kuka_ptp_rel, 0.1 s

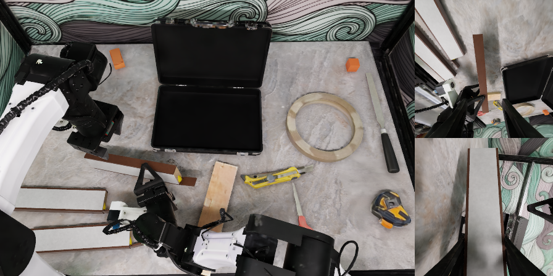R joints 73 127 63 45 53 -83, 276 141 91, 93 32 -18, 12 20 97, 58. L joints -12 101 96 -84 7 -82, 313 216 185, 0 -13 -99, 94 -34 5, 55. Camera -1 7 840, 45 0 -89, 0 -100 0

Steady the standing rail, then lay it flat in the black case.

R: PTP_REL {A1 0.03, A2 0.32, A3 -0.10, A4 0.87, A5 -0.06, A6 -0.70}
R: GRIP(18.2)
L: PTP_REL {A1 0.00, A2 0.11, A3 0.13, A4 -0.11, A5 -0.01, A6 -0.01}
L: GRIP(54.7)
